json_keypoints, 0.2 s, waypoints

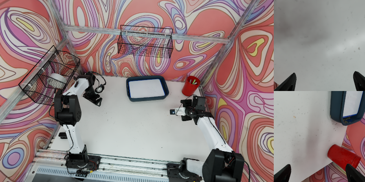R 353 -302 148, 64 13 -76, 74 15 65, 90. L 381 333 84, -1 0 -100, -47 -88 0, 90. Camera -116 -9 881, 63 3 -78, 8 -100 3
{"right": {"points": [276.3, -317.0, 238.5, 312.4, -310.0, 111.8, 393.8, -293.7, 183.3]}, "left": {"points": [382.3, 332.1, 204.4, 355.3, 284.3, 84.5, 407.0, 380.9, 84.3]}}

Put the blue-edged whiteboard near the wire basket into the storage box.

{"right": {"points": [266.3, -316.5, 229.8, 293.5, -307.0, 100.9, 379.7, -290.2, 167.5]}, "left": {"points": [381.4, 331.9, 204.5, 354.8, 283.7, 84.5, 406.7, 380.8, 84.5]}}
